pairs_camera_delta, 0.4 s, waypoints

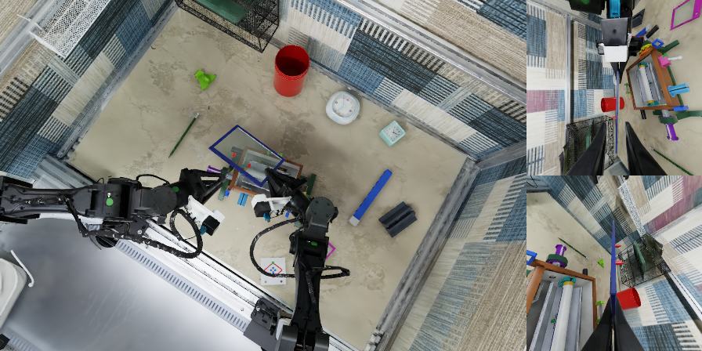R 16 -7 970, -65 -71 27, 36 -60 -71, 3. L -107 13 895, 80 -29 52, -30 56 77, 24. Camera 1189, 0 -18 -98

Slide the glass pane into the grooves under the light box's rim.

R: position x=-19 y=-11 z=-13 rotation rx=+5.9 ry=+1.2 rz=-4.8 grip=-3 | L: position x=+0 y=+0 z=+0 rotation rx=-0.1 ry=-0.1 rz=+0.3 grip=-1
